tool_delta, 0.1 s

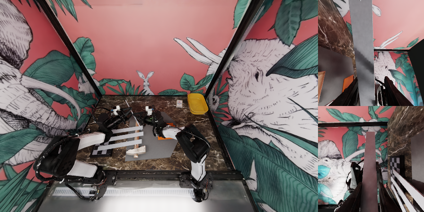R -164 597 401, -93 4 36, 3 100 -3, 30. L -197 590 436, 72 1 69, -1 -100 2, 49. Camera 796, 1 77 64, 100 -1 0

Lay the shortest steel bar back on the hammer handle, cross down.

R500497500501500499470 L500493487502500499502
